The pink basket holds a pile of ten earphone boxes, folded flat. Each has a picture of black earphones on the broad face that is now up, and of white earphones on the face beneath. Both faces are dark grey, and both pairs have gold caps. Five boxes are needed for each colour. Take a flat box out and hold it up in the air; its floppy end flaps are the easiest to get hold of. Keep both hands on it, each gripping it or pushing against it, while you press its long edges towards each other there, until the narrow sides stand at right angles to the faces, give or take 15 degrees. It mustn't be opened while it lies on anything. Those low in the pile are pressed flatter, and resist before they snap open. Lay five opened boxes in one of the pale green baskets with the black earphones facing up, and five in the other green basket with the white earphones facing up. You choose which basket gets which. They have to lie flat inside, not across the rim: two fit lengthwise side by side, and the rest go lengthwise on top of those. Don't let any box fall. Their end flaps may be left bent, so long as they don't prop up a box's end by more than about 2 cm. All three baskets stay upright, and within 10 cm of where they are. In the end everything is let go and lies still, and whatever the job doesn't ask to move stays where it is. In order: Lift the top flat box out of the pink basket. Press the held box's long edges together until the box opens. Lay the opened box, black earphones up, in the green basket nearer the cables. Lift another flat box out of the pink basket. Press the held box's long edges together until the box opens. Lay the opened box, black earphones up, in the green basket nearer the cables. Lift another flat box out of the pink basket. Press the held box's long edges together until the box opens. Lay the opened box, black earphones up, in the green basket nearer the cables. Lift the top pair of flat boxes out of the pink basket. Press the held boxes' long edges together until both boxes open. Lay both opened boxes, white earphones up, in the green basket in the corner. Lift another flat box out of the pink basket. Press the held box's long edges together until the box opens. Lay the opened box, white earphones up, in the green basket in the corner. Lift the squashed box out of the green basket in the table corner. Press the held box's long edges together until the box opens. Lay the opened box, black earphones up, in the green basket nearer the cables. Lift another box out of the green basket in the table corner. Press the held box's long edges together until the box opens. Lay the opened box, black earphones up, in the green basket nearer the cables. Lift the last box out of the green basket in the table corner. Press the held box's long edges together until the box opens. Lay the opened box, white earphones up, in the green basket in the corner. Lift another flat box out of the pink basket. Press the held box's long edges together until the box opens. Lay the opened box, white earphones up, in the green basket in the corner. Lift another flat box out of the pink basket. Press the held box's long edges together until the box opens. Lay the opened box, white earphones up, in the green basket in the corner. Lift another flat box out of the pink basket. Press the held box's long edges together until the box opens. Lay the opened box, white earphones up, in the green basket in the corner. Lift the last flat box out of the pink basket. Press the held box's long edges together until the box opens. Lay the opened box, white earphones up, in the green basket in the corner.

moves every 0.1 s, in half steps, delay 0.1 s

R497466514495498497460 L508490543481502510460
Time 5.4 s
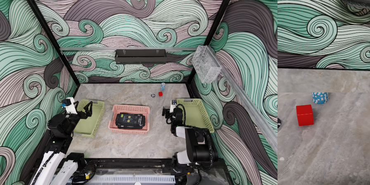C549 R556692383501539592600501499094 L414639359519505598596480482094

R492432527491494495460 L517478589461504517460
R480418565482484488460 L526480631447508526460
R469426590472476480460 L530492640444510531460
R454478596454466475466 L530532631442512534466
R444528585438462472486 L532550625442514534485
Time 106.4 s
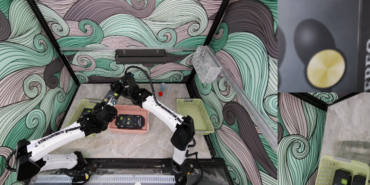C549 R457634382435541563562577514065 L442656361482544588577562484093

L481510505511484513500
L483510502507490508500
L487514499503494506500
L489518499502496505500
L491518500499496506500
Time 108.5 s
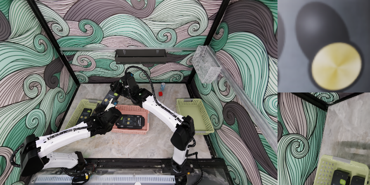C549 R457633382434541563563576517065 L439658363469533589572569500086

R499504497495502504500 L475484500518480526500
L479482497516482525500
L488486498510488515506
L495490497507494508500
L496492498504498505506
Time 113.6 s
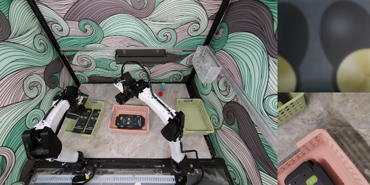C549 R466654375455582534564503577083 L381681365474593524595530490070

R548634451478422437500 L513536468486506463500
R550630447474420444500 L533520482490514481500
R552626444472418448500 L528514483491512488500
R542600453473442462500 L517514482490508492500
R531574465476466473500 L513512480491506495500
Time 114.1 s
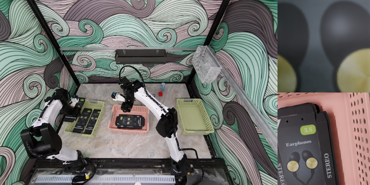C549 R472671368472595512519493598083 L379686362492598520599510491070

R521556475480486482500 L510512482490504497500
R518550480481496485500 L506510485492504498500
R513550484480500487500 L504510489494502499500
R513550484480504487500 L502508492
R511542488483504489500 L500506496
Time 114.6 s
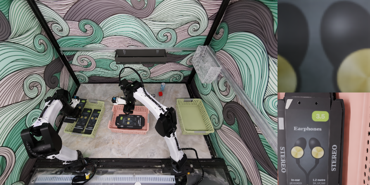C549 R474675366477597506506495600083 L380687360494598517599508488070

R509524491489504494500
R506508494495504497500
R503502495
R502502496
hold
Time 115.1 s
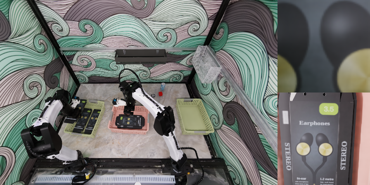C549 R475679365481598501507501600083 L381687360494598516599508488070

hold
hold
R450532500503500506500 L498524499
R402562500505502512500 L497546501
R367592502505502516500 L496564503
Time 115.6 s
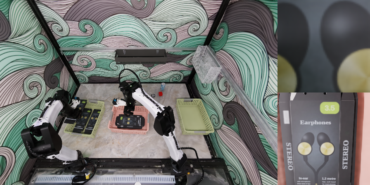C549 R474680365481598500509501600083 L381689359495599515599507488070

R343604502507502520500 L496566511
R370600508508502518500 L492560518509500505500
R399588517509504516500 L490554522510500503500
R434568521510504515500 L491542525511498504500
R456556521509504512500 L491536525511498504500
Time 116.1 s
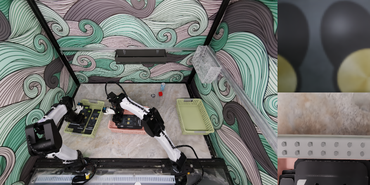C549 R452701362476597500508502600083 L382703357496599512599506488070

R474540518508502511500 L491528520510498503500
R480530516507502508500 L492526518507500504500
R485522515507500508500 L493514517507500504500
R487516511505500507500 L492506514507500504500
R488510509506500506500 L493498512505498503500
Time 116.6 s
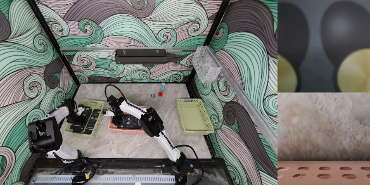C549 R451709363474597502510501600083 L381709358495599514599507488070

R487500511506498506500 L494496511
R488496509506498506500 L495496509
R489496508504498505500 L495496509
R489496508504498505500 L495496509
R491496509504498505500 L496496507
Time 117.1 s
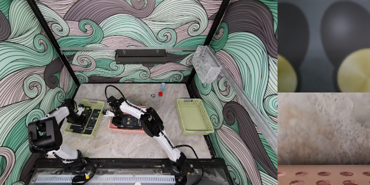C549 R450710363473596502510501600083 L381709359495599515599507488070

R492496507504498505500 L497498505
R493498505 L498498504
R496498503 L498498504
hold
hold
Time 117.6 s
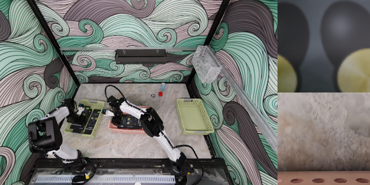C549 R449710364471596504510499600083 L381709359494599516599508488070

hold
hold
L499498502
hold
R500498500500500500468 L499498502502500501514
R500498500500500500468 L499498502502500501510
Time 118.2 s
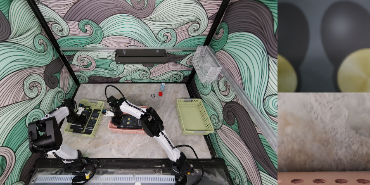C549 R449710364471596503509499600076 L381709359494599516599508488072

R500498500500502500483 L499498502500500500506
hold
hold
hold
R500496496
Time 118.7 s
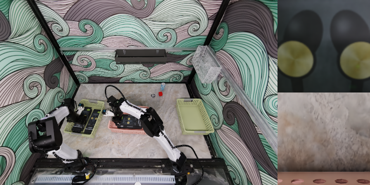C549 R449710364471596503509499600052 L381709360494598517599508489081

R500494488
R490494481
R482492474
R484490475
R487490482
R497490494
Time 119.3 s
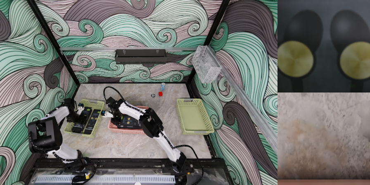C549 R447711361471596503509500600052 L381709360494598517599508489081

R502490501
R504490502
R504490502
R504490502
R502490501
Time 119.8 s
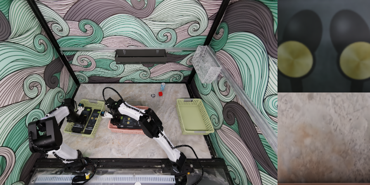C549 R447711361471596503509500600052 L381709360494598517599508488081

R502490501
R501490503
R499490502
R499490502
R497490501
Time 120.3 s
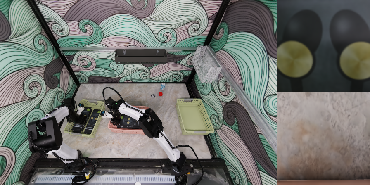C549 R447711361472596503510500599052 L381709360494598517599508488081

R497492501
R497496501
hold
hold
hold
R499500502500498500531
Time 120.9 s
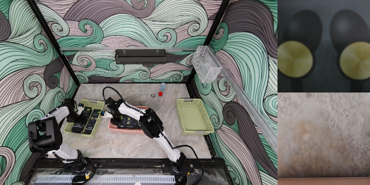C549 R447709361472596504510499599052 L381709360494598517599508488081

R499500502500498500531
R497500501500498500517
hold
hold
hold
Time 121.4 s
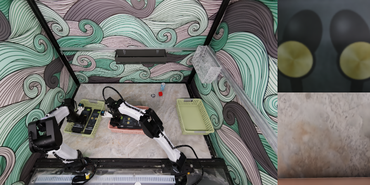C549 R447709361471596504510499599083 L381709360494598517599508488081

R503474499
R505442498
R531418501499500497500
R559412501498498492500
R603414495494498485500
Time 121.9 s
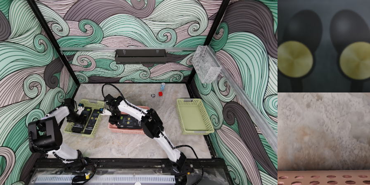C549 R447700361471595505509498600083 L381709360494598517599508488081

R631410504494498485500
R648410502494498483500
R656418495490496481500
R611458486489494483500
R564494479490492485500
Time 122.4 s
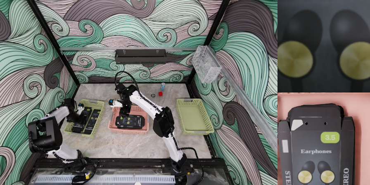C549 R470679365475597505511498599083 L381709360494598517599508488081

R528516479491494488500
R509522480491494491500
R506518485495496493500
R504518489495496493500
R503516490496498495500
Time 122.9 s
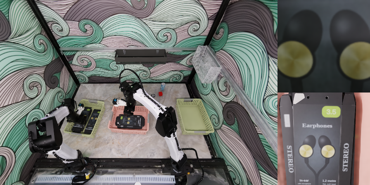C549 R475678364479598502509500600083 L381709360494598517599508488081

R503512495
R504512497
R500506500
hold
hold
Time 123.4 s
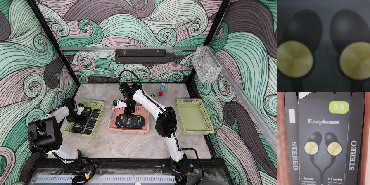C549 R476680362481598500508501600083 L381709360494598517599508488081

hold
R541486537504518502500 L502468501
R586470568508534502500 L504434502
R629456589511550504500 L518402512501510498500
R653440599516560504500 L537384516501518498500
R655430583519560506500 L583396532497540496500
